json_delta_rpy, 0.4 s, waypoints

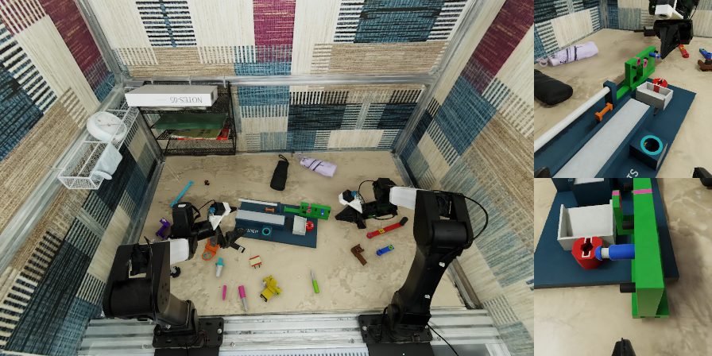R 355 -202 52, 9 83 -55, 97 -19 -12, 0. L 309 168 125, 39 -89 -22, -92 -40 -2, 89. Camera -109 69 863, 63 0 -78, -2 -100 -1

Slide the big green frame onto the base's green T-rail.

{"right": {"position": {"x": 24.1, "y": -0.6, "z": -9.4}, "rotation": {"roll": -3.0, "pitch": -7.7, "yaw": -1.6}}, "left": {"position": {"x": -0.2, "y": -0.2, "z": 0.2}, "rotation": {"roll": 0.0, "pitch": 0.0, "yaw": -0.1}}}
